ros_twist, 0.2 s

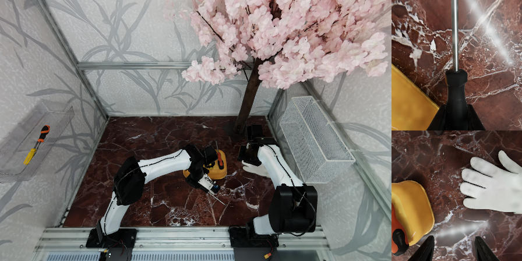R 316 -306 135, 31 0 -95, -28 -96 -9, 49. L 212 -75 72, -11 -13 -99, -78 62 1, 24. Camera -125 -60 888, 64 0 -77, 0 -100 0

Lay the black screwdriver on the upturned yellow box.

right_twist: {linear: {x: 0.000, y: 0.000, z: 0.000}, angular: {x: 0.00, y: 0.00, z: 0.00}}
right_gripper: {position: 0.050}
left_twist: {linear: {x: 0.034, y: -0.001, z: 0.094}, angular: {x: 0.05, y: 0.02, z: 0.58}}
left_gripper: {position: 0.000}
